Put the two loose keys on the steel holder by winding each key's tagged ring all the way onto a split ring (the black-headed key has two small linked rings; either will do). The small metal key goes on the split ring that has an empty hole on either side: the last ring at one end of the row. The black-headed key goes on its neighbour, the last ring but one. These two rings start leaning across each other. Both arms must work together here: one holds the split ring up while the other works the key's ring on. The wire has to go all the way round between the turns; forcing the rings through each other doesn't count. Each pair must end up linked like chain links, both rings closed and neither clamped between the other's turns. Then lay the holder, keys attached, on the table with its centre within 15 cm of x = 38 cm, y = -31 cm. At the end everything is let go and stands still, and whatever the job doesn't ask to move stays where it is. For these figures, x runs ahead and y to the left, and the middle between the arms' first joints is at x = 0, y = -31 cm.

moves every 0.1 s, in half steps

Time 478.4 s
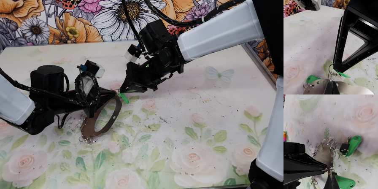C545 R482607367427568512567565536001 L479607364580532551555496416002

R514520505493518514499 L492502502
R512518507491518516499 L492502504
R510518507491516520499 L492502504
R508514506491516520499 L492502504
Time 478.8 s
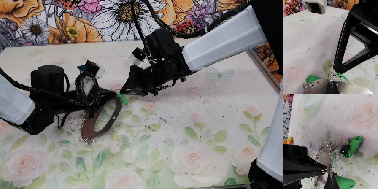C545 R482608367422561517562572531001 L479607364580532551555496416002

R506512506491516522499 L492502504
R506510506491516522499 L492500504
R504508506491514524499 L492500504
R502508506491514524499 L492500504
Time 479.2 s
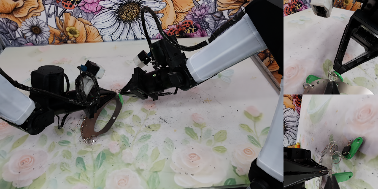C545 R482608367417552522556579526001 L479607363580532551554496416002

R500508506491514526499 L492500504
R496510504491512526499 L492502504
R494510504491512526499 L490504503
R494510504493506520499 L490504503
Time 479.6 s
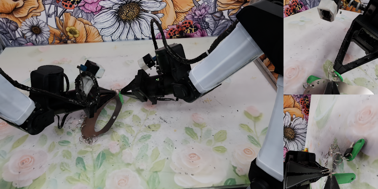C545 R482608367414543526549585521001 L479607364580532551555497416002

R496510504493502512499 L492504502
R496510502494500506499 L492504502
R498510502 L494504502
R498512500 L494504500
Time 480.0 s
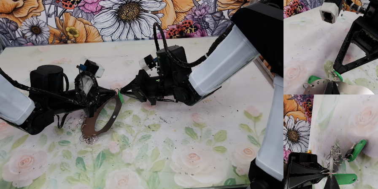C545 R482607368413540528545587518001 L478607364580531552555497417002

R498512500 L494506500
R498512498 L494506500
R498512498 L494506498
R498512498 L494506498
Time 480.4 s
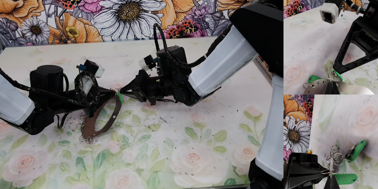C545 R481607368412539528545588518001 L478607364580531552555497417002

R500512498 L496504498
R500510500 L496502500
R500510500 L496502500
R500510500 L496502500
R500510498 L496502500
R500510498 L496504500
R500510498 L496504500
R500508498 L496502500
R500508500 L496502500
R500508500 L496502500
R500508500
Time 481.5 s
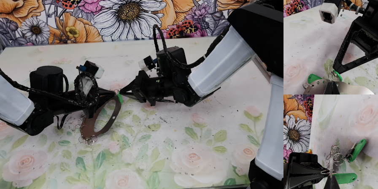C545 R481608367412539527544588518001 L478607364579532552555497417002

R502508500
R502506500
R502506500
R502506500
R502506500
R502506500
R502506500
R502506502
R502506502
R502506502
R502504502 L498498504
R502504502 L498498504
R500506502500496496504 L498500502500500504500
R500506500500490494500 L498500502498500506500
R498506500499486490500 L500502502494500508500
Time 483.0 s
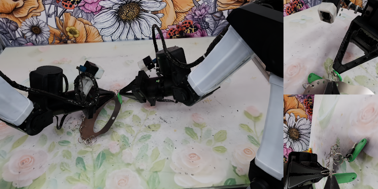C545 R481608367411539524544588519001 L478607363579533552556497417002

R500506500499482488500 L500502502491500510500
R500508498499482486500 L502506500489500509500
R498512494499480486500 L502508496489502509500
R501514490497480486500 L504512494487502509500
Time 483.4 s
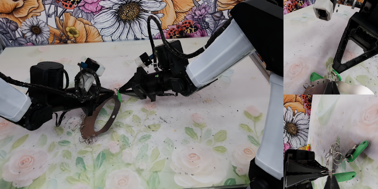C545 R480607368411543518546586522001 L477607364577537552557497418002

R501516490497480486500 L504514494487502511500
R501514488497478486500 L504512492487502511500
R501516486497478486500 L504512492487502511500
R501516484497476484500 L506514492487504511500
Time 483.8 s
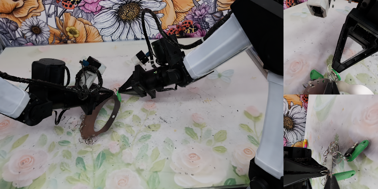C545 R480608368413547510548584525001 L477607365575542551557496418002

R501516482497476484500 L506514492487504513500
R501516482497476484500 L506512492487504513500
R499512482495478486500 L507510490487504511500
R501510482497482490500 L507508490489504509500
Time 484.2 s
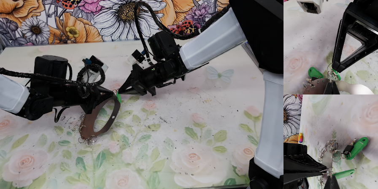C545 R480609368415553503551581529001 L477608365574547548557495418002

R501510482496486494500 L509508490492504508500
R501508484496490496500 L508506492494502506500
R499506486496492498500 L506504494
R499504490498494500500 L506500498
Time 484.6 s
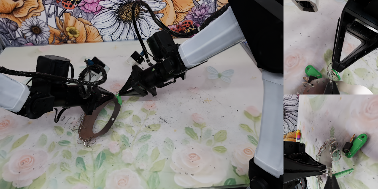C545 R480610367417555500553580530001 L477609363573550546556494418002

R496500492 L504498500
R496500492 L504498500
R496498494 L502496502
R496498494 L502496502
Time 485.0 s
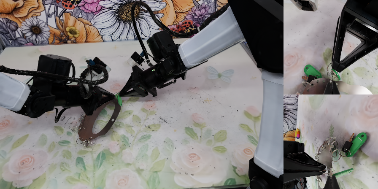C545 R481611367417555499553580530001 L478610363572552545556494418002

R494496496 L502496502
R494496496 L502496502
R496496496 L502496502
R496496496 L502496502
R496496496 L502496502
R496496496 L502496502
R496496496 L502496502
R494498494 L502496502
R494498492 L502496502
R493498490 L502496502
R493498490 L502496502
R493498490 L502496502
R493498490 L502496502
R493498490 L502496502
R493498490 L502496502
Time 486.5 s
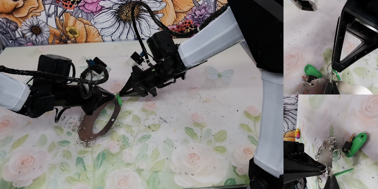C545 R481611367417555499553579530001 L478610363572552546557494418002

R493498490 L502496502
R495498490 L502496500
R497498490 L502496500
R498498492 L502496500
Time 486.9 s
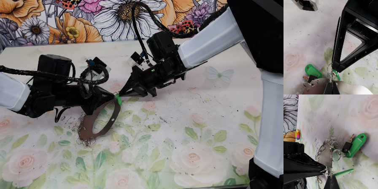C545 R480611367417555500553580530001 L477610363572552546557494418002

R498498492 L504496500
R498498492 L504496500
R498498492 L502496500
R498498492 L504496500
R498498492 L504496500
R498498494 L502496500
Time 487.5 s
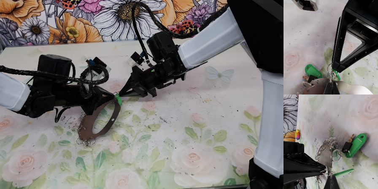C545 R480611367417555500553580530001 L477610363572552546557494418002

R498500494 L502496500
R498498494 L502496500
R498498494 L502496500
R498498494 L502496500
R498498494 L502496500
R498500496 L502496502
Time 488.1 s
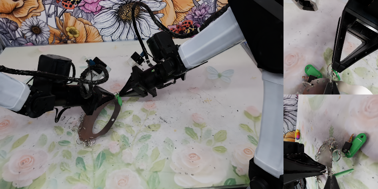C545 R480611367417555500553579530001 L478610363572552546557494418002

R498500496 L502496502
R498500496 L502496502
hold
L500500500500500500504
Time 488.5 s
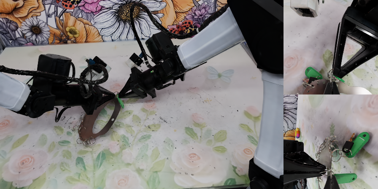C545 R480611365417556499553580530001 L478609363573551546556494417002

R502498506 L498502502
R502498506 L498504502
R502498506 L498502502
R502498506 L498502502
R502498504 L498504502
R500500504502498500500 L496506502
R498504504502494498500 L494510502
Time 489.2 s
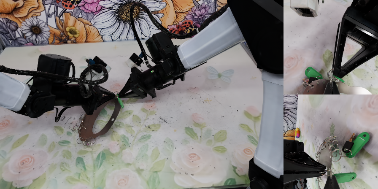C545 R480611365417556499553579531001 L478609363573551546556494417002

R496506506502492498500 L492514502
R496508506502492496500 L490518503
R485516509500494496500 L480524505
R477524513 L472532506
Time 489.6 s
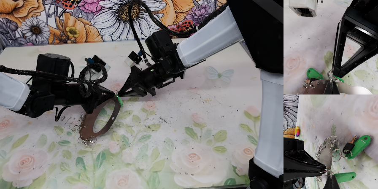C545 R479610367417555497551579534001 L478608364574549547556494417002

R471530514 L464538506
R467532512496500496500 L460542504
R465532514496502496500 L460540504
R467532516496504496500 L460540506
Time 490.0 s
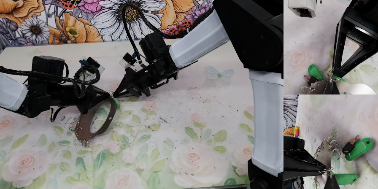C545 R475613368417555496550579536001 L473611366574549546556494417002

R467532516496504496500 L462540506
R471532514496506494500 L466540504
R475528513496506494500 L468536502
R477528511496506494500 L472536500
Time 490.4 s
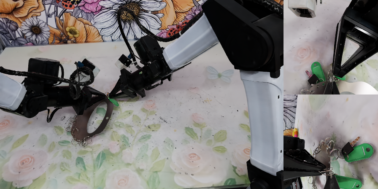C545 R471615369417555496550579535001 L469613367574549546555494417002

R479528511496504494500 L472536500
R483526509496504494500 L478534499
R484528507496504494500 L478534497496498504500
R484530507496504494500 L476536497496498504500
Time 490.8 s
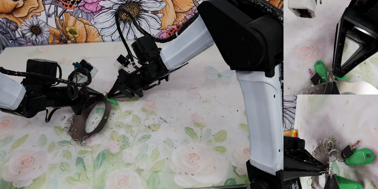C545 R470616370416555496550579535001 L468614368574548546555494417002

R484530507496504494500 L476536497494498504500
R488528505496504494500 L480534495494498506500
R492524504496504494500 L484530493494498506500
R492524504496504494500 L486528493494498506500
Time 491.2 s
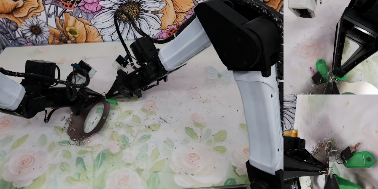C545 R469617371416555496550579536001 L467615368575548546555495417002

R492524504496504494500 L486528493494498506500
R492524502496504494500 L486528493494498506500
R496520502496504494500 L488526491494498504500
R500514502496504494500 L492520492494498504500
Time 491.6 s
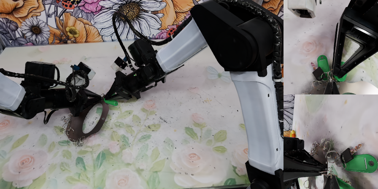C545 R467619371417555496551579534001 L466616368574549547556495417002

R502510502 L496516492
R502508502 L496516492494500502500
R504508500 L496514492494500502500
R504508500 L498514492494500502500
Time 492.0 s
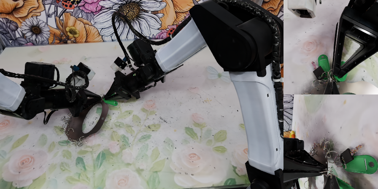C545 R467619371417556496552579534001 L465617368574549547556495417002

R504506500 L498512492494500502500
R504506500 L498512492494500502500
R504506500 L498512492
R504506500 L498510492
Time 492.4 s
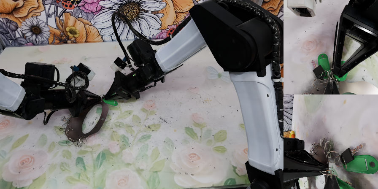C545 R467619371417556496552579533001 L465617368573549547556495417002

R504506500 L500508494
R504506500 L500506494
R504506500 L500506494
R504506500 L500504494
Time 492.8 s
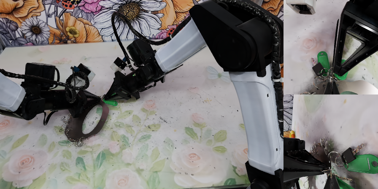C545 R467619371417556495552579533001 L465618368573550547556495418002

R504506500 L500502496
R504504500 L502502496
R504504500
R504504500
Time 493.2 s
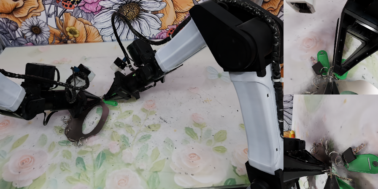C545 R467619370418556495552579533001 L465618368573551546556494418002

R504506500
R502504500
R502504500
R502504500
R502504500
R502504498
R502504498
hold
R502504500
R502504500
R502504498
hold
R502504498
hold
R500506500 L500502498
R500510498 L500504498
R500512498 L500508498
R500514500500500502500 L498510498
R500516500 L498510498
R498516500 L498508498
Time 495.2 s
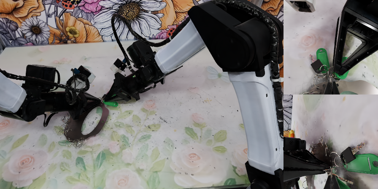C545 R467620370417556495551579533001 L465620367573551546556494418002

R496516498 L496510498
R496518498 L496510498
R498518500 L498510498
R500516502 L498508496
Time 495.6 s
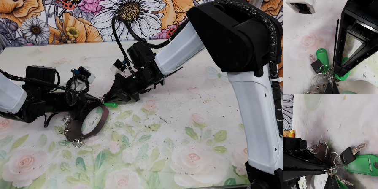C545 R467620370417555495550580533001 L465620368573550547556495418002

R502516502 L496510496
R502516502 L496510496
R502516502 L496510496
R502516502 L496510496
R502516502 L496510496
R502516502 L496510496
R502516502 L496510496
R502516502 L496510496
R502516502 L496510496
R502516502 L496510496
R502516502 L496510496
R504516500 L498510494
R504514496496502496500 L501510490494502500500
R506514494494500496500 L501510488494504500500
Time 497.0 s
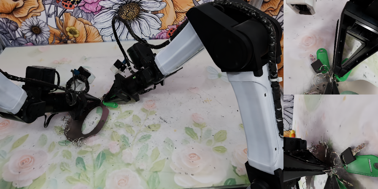C545 R467621370416555495550580533001 L465620368573550547556495418002

R506514492492500496500 L503510486492504500500
R507514488490500493500 L503508486492504498500
R507514484488500493500 L505508484492506498500
R509514482486500493500 L505508482490506497500
R511514483486500493500 L507508480490508497500
R511514483486500493500 L507508480490508497500
R511514483486500493500 L507508480490506497500
R509514482486498493500 L507508480490506497500
R509514482486498493500 L505508480488506497500
R509514482486498493500 L505508480488506497500
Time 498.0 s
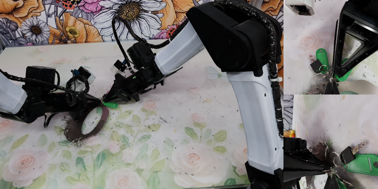C545 R467621370417555494550580532001 L465620367573550546556495417002

R509514482488498493500 L505508480490506497500
R509514482488498493500 L505508480490506497500
R509514484488498493500 L505508482488506497500
R509514484488500493500 L505508482488506497500
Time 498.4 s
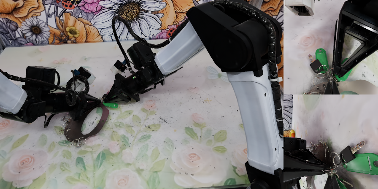C545 R467621370417555494551580532001 L465620367573550546555495417002

R509514484490500493500 L505508482488504497500
R507514484490500495500 L505508482490504497500
R509514484490500495500 L505508482490504497500
R509514484490500495500 L505508482490504497500
R509514484490500495500 L505508482490504497500
R509514484490500495500 L505508482490504497500
R509514484490500495500 L505508482490504497500
R509514484490500495500 L505508482490504497500
R509514488490500493500 L503508486490504497500
R509514490492502492500 L501508488492502500500
R510516495492502492500 L498508492494500502500
R510516497493504490500 L496508494494498502500
R510516497493504490500 L496510494494498502500
R510516495492504492500 L496508494494498502500
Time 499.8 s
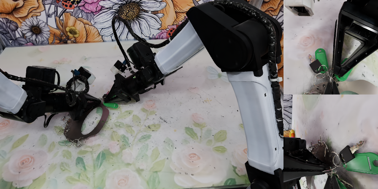C545 R467621370417556493551580531001 L465620367574550546555495417002

R510516497494504492500 L496508494494498502500
R510516495494504492500 L496508494494498502500
R510516495494504492500 L496508494494498502500
R510516497494504492500 L496508494494498502500
R510516497494504492500 L496508494494498502500
R510516495494504492500 L496508494494498502500
R510516495494504492500 L496508494494498502500
R510516497494504492500 L496508494494498502500
R510516497494504492500 L496508494494498502500
R510516497494504492500 L496508494494498502500
R510516495494504492500 L496508494494498502500
R510512499494502494500 L498506496496500502500
R508508500496502496500 L498504496
R506504502498502498500 L500502498498500500500
R504502502500500500500 L500500498
R504502502
R504502502
R504502502
R504502502
R504502502
R504502502
R504502502
R504502502
R504502502
R504502502
R504502502
R504502502
hold
R504502502 L498498498504500494500
R504502502 L496496498509500490500
R504502502 L496496496513500485500
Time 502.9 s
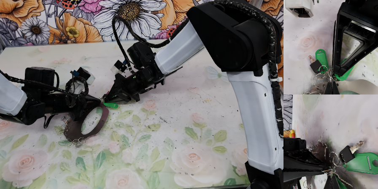C545 R467621370417555493551580531001 L465619367574547548555498416002

R504502502 L496494496511502481500
R502504500 L496498496505502482500
R504508500 L498500496499500488500
R506510500498502494500 L498504496494500492500
